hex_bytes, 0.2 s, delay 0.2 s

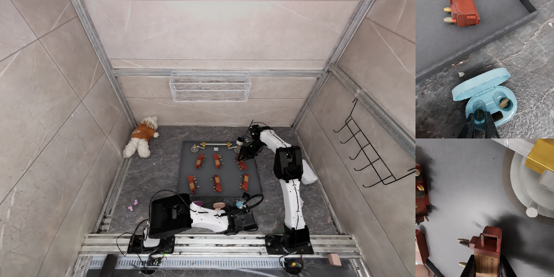R 210 869 564, -49 86 -13, 80 50 32, 25. L 158 868 258, 30 79 54, 86 1 -50, 11. Camera 902, 1 77 64, 100 -1 0

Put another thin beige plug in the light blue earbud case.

800800800800800800CB992278A75D7AD83E84AE26
